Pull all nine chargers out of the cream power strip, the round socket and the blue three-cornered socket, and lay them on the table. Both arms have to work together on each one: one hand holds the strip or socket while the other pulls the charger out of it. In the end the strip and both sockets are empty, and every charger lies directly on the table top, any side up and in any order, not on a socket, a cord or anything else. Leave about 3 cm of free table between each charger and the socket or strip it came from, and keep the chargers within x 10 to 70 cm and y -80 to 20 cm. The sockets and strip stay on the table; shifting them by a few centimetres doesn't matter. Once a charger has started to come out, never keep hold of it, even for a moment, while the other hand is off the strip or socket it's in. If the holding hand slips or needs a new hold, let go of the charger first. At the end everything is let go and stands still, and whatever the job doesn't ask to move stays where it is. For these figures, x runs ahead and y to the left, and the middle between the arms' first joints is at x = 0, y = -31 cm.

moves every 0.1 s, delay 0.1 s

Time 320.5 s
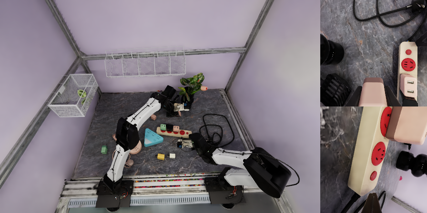C552 R546713348486558580486419557000 L526689375556582513491521403027

R488450527518505512500 L480483532509501488490
R488449527518505512500 L483482527508500490490
R484449529518505511500 L482479528509500490490
R481449530518505511500 L482480528509501489490
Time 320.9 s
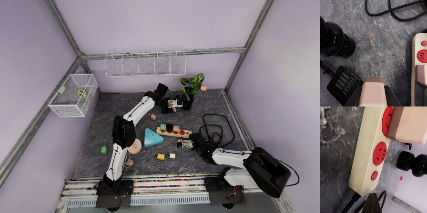C552 R546714348487559580486419557000 L519689384561577517495525403027

R478448531517505511500 L479482530509501489490
R478450529516506510500 L475484534510500488490
R479452529516507510500 L473486537510499488490
R482455528516508510500 L479489530509500489490
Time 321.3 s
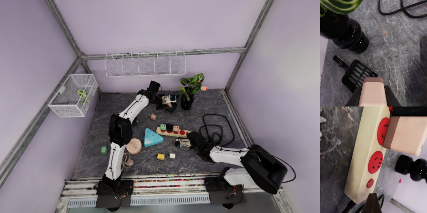C552 R542713349486560579484420557000 L511688394567570523499531405027

R482457527515508510500 L481492529509501489490
R480456528515508510500 L481498530509501488490
R481454528515508511500 L487501523506501490490
R480457527515508511500 L485507525505500490490
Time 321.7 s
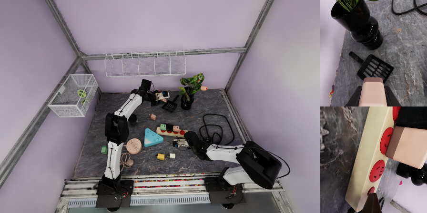C552 R540714350488562577481422559000 L502685403573562529504539408027

R480461525514508511500 L485511526505500490490
R483463523514507511500 L484514526504500489490
R486462523515507511500 L481517526503500488490
R488459524516507512500 L483518524501499488490
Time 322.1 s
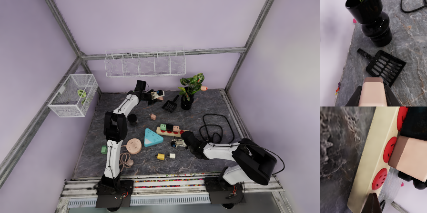C552 R538716350489564576480424561000 L497689410578554533509542410027

R488459524516507512500 L486518520500499488490
R488459524516507512500 L490518516498499488490
R488458524516507512500 L493517514497499488490
R488458525516506512500 L494518512496499489490
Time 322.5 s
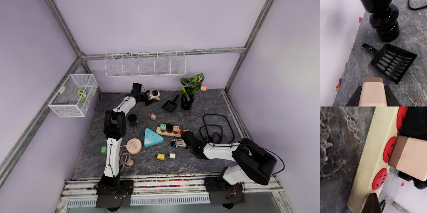C552 R538716350489564576481424562000 L491695416581547534515540410027

R488459524516506512500 L493518510494499489490
R488460523516506511500 L493518508492498489490
R489464520514505510500 L494518507491498489490
R491471515511503509500 L495517506491497490490
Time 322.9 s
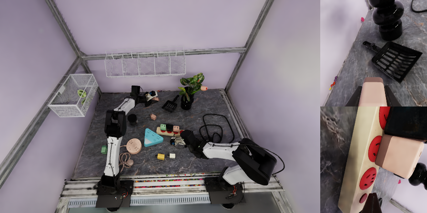C552 R536712353490559580485420558000 L489700419585541533520534408027

R494480510508501507500 L496517505490497491490
R496487506506500505500 L496517504490497491490
R497492504504500503500 L496517505489497491490
R499497502 L496519504489496492490
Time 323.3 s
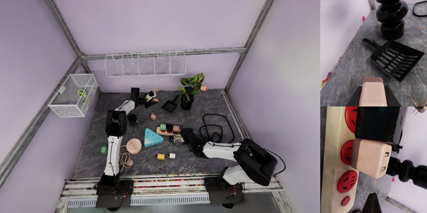C552 R535706356488552585491415551000 L488705420587538532525524406027

L496519504489496492490
R501502499 L496518504489496493490
R501503498 L497518503489496493490
R501503498 L496518503490496494490
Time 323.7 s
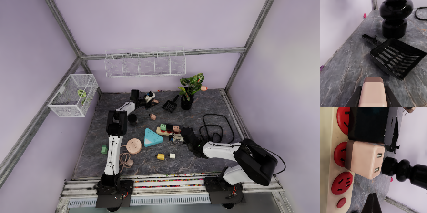C552 R534705356488550585493414550000 L488710421588536532529513405027

R501503498 L496516502492496495490
R501503498 L496515502493497495490
R501503498 L497514501495498496490
R501503498 L497514501496498497490
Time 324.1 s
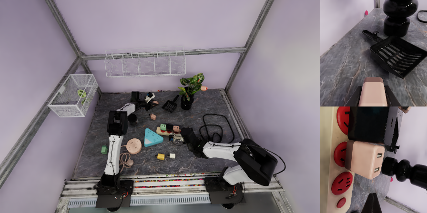C552 R534705356488550585493414550000 L488714421588535532532505406027

R501503498 L497514500496499498490
R501503499 L497514500496499498490
R501502499 L497512501497499498490
L497509501
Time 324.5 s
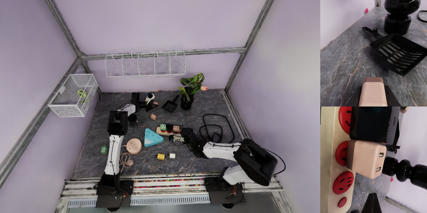C552 R534705356488551585492414550000 L488717421588536532533502406027

L497506501
L497505501
L497505501
L497505501
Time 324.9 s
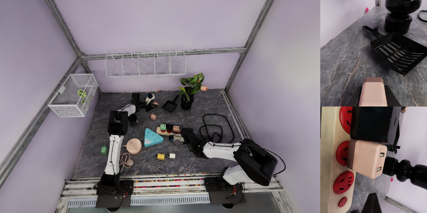C552 R534706356488551585492414550000 L488717421588535532534501406027

L497506501
L498505500
L499503500
L499503500
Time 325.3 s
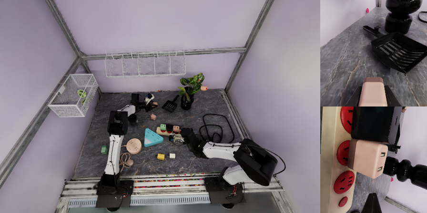C552 R535706356488551585491414550000 L487718421588534532534500406027

L500502500
L500502500
L500503500
L500502500
L500502500
L500502500
L500502500
L500502500
R498502501501500501500 L500498500500500501537
R497505502502500503500 L500493500500500501537
R497508502502500503500 L499478500500499501530
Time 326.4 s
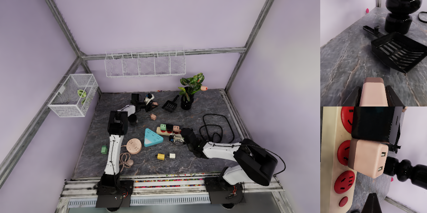C552 R535706356488551585492414550000 L487718421589534532534500406047

R497511502 L499462500
R496510502 L498455501
R496510502 L503443493504499505500
R496510502 L509432486506500509500
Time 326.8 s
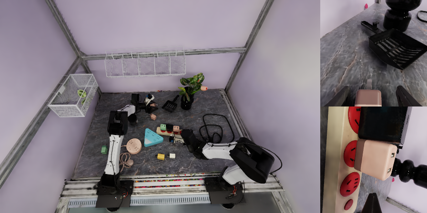C552 R535709355488550585492414550000 L486719419588537530534494406062

R496509502 L510435486507501509500
R496510502 L516444477508502510500
R496510502 L521460468506503511500
R497511501 L522470462504504513500
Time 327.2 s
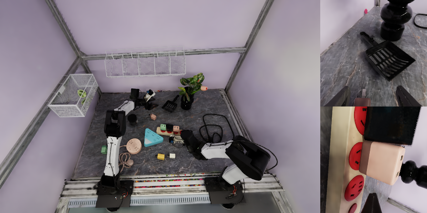C552 R535711356488550586492413549000 L488706415585543531535499406062

R498512500500500501500 L523469462505504513500
R498512500 L521465462506504514500
R498512500499500501500 L519464460506504514500
R499513499498500499500 L519465460506505515500
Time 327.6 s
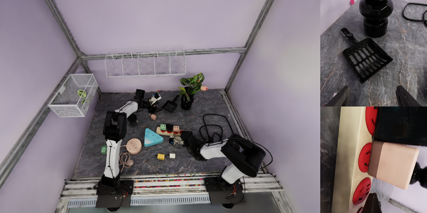C552 R535715355488551585492414550000 L496703403580554526530500405062

R499512498497500499500 L519469459505505516500
R500511497497500499500 L516473463504505515500
R500512496496499498500 L516477462503506517500
R501514495495499498500 L516479461502506519500
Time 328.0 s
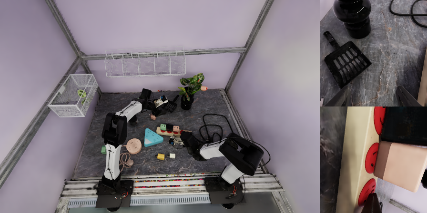C552 R535716355488551585491414551000 L503699391573565521524505403062

R501514495495499498500 L511478472503505515500
R502514496496500498500 L512474472504506516500
R502513496496500498500 L511472470504507517500
R502513496496500498500 L511470467505508520500
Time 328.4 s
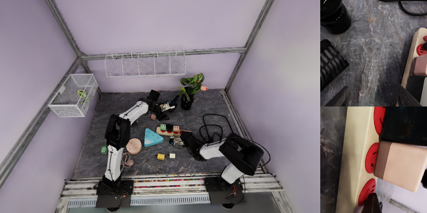C552 R535716355488551585491414551000 L509701381562577513517504401062

R502513496496500498500 L512471464505509521500
R502513496496500498500 L511476463504510522500
R502513496496500498500 L507481465502509522500
R502512495496500497500 L503489470501508523500
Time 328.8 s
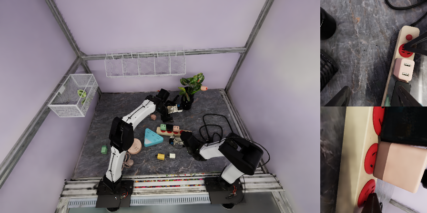C552 R535716355488551585492414550000 L516694371548587511506509401062

R503512495496500497500 L501499471500508524500
R503511495496499496500 L498506472499508524500
R503511495496499496500 L497506473499508524500
R503511495496499496500 L498504480501508521500
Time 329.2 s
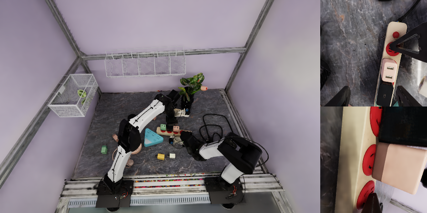C552 R535716356488550586493413550000 L521695364531595508496510401062

R503511494496499496500 L500503486503508518500
R503511494496499496500 L499509490504507515500
R503511494495499496500 L498513492504507514500
R503511494496499496500 L496513493503506511500
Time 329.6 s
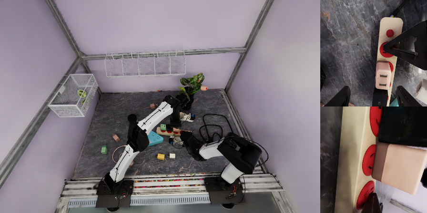C552 R535716356488550586493413550000 L524699361517598508488510401062

R503511494496499496500 L498510496503505508500
R503510494496499496500 L498507497502504505500
R503510494495499496500 L498507496501504504500
R503511495495499496500 L498510495500503504500
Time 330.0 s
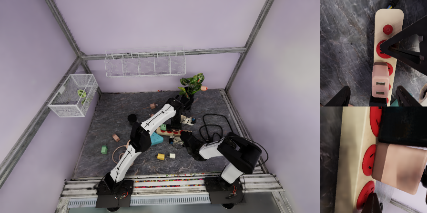C552 R535716356488550586493413549000 L523704360510599508484510402062

R503511494495499496500 L499510495499503503500
R503510494496499496500 L500512497499503503500
R503511494496499496500 L501513497499503504500
R503511494495499496500 L501509497499503503500
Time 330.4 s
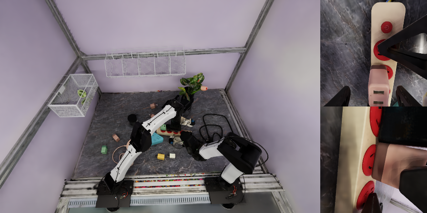C552 R535716356488550586493413549000 L523709360508600506484507402062

R503511494495499496500 L503504499501503501500
R503511494495499496500 L505497501504503498500
R503511494495499496500 L504495501504503498500
R503511494495499496500 L502496498503502499500
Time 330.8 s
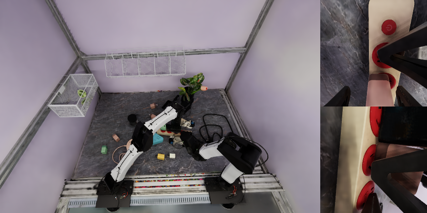C552 R535716356488550586493413549000 L523715360505600504483505402062

R503510494495499496500 L503491497503502499500
R503511494495499496500 L502490496502502499500
R503511494495499496500 L501493495
R503511494496499496500 L500494494501502500500
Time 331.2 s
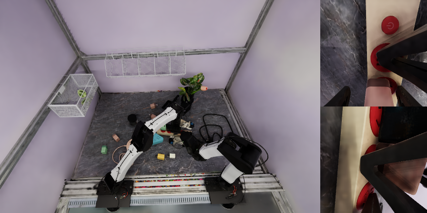C552 R535716356488550586493413549000 L522717360505600504483505402062

R503511494496499496500 L501494495
R503511494495499496500 L501494495
R503511494495499496500 L501494495
R503510494495499496500 L501494495
R503510494495499496500 L501494495
R503511494495499496500 L501494495
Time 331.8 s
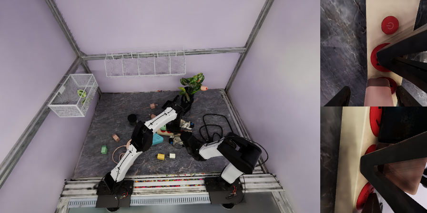C552 R535716356488550586493413549000 L522717360505600505483505402062

R503511494495499496500 L501494495
R503510494495499496500 L501495496
R503511494495499496500 L500495498
R503511494495499496500 L499495499
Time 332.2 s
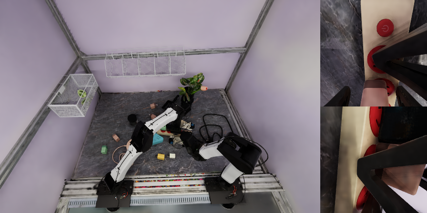C552 R535716356488550586493413549000 L523717359505600505482506402062

R503511494495499496500 L499495499
R503510494495499496500 L499495499
R503511494495499496500 L499495499
R503511494495499496500 L499495499
R503510494495499496500 L499495499
R503511494495499496500 L499495499
R503511494495499496500 L499495499
R503511494495499496500 L500495499
R503511494495499496500 L500496499
R503511494495499496500 L500496499
R503511494495499496500 L500496499
R503510494495499496500 L500496499
R503511494496498496500 L500496499
R503511494495498496500 L500496499
R503511494495498496500 L500497499
R503511494495499496500 L501497499
R503511494495499496500 L501497499
R503511494495499496500 L502498499
R504511494495499496500 L502498499
R504511495495499496500 L502498499
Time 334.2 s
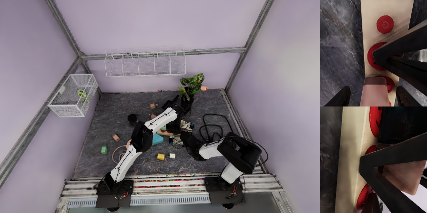C552 R534716356488550586493413549000 L522716359504600505482506402062

R504511495496499496500 L502499499
R504511495496499496500 L502499499
R504511495495499496500 L503500502
R504511495495499496500 L503507508
